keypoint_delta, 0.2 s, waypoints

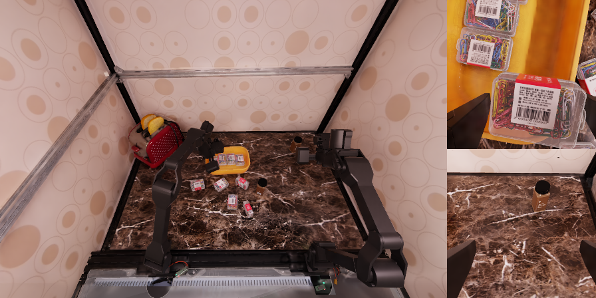R 363 591 477, 1 65 76, 100 -1 -1, 86. L -52 773 566, 32 94 14, 24 6 -97, 68. Camera 876, 0 77 64, 100 1 0

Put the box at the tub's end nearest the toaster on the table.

R500500500500499500500499500 L522512372472510529438510483
